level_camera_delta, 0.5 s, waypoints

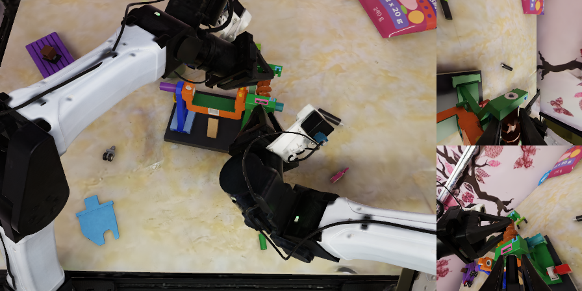R 73 541 295, 6 19 98, 71 69 -17, 25. L 73 541 378, 75 66 11, 66 -73 -14, 24. Camera 712, -1 91 41, 100 1 0

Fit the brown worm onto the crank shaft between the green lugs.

R500505483498499498500 L488494496499501500499
